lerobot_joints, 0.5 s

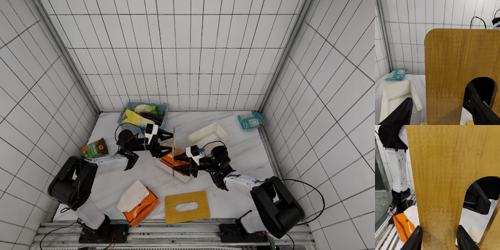R joints 29 81 29 57 -60 6, 220 -13 232, 0 100 4, 100 0 -2, 44. L joints -23 98 47 64 65 -15, 306 7 263, 1 -99 11, -100 -1 4, 69. Camera -131 -63 885, 65 0 -76, 0 -100 0
{"right_j1.pos": 28.9, "right_j2.pos": 81.3, "right_j3.pos": 29.4, "right_j4.pos": 56.9, "right_j5.pos": -60.2, "right_j6.pos": 5.8, "right_grip.pos": 47, "left_j1.pos": -22.9, "left_j2.pos": 97.7, "left_j3.pos": 47.1, "left_j4.pos": 63.7, "left_j5.pos": 65.5, "left_j6.pos": -14.8, "left_grip.pos": 74}

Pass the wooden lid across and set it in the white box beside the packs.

{"right_j1.pos": 28.8, "right_j2.pos": 81.3, "right_j3.pos": 29.4, "right_j4.pos": 57.0, "right_j5.pos": -60.2, "right_j6.pos": 5.7, "right_grip.pos": 0, "left_j1.pos": -23.0, "left_j2.pos": 97.7, "left_j3.pos": 47.1, "left_j4.pos": 64.1, "left_j5.pos": 65.8, "left_j6.pos": -14.4, "left_grip.pos": 9}
